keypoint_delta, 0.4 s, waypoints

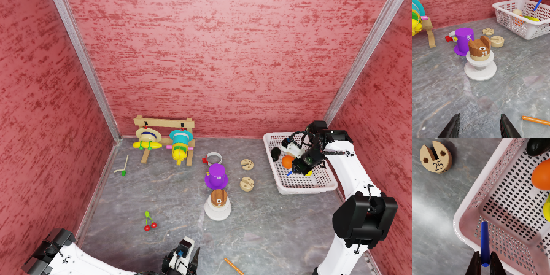R 376 693 491, -13 97 21, 79 -3 61, 8. L -35 717 201, 40 35 85, 90 1 -43, 36. Camera 888, 1 72 69, 100 -2 0

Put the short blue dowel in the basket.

R536546521505499509495501496 L500500500496500502504500498
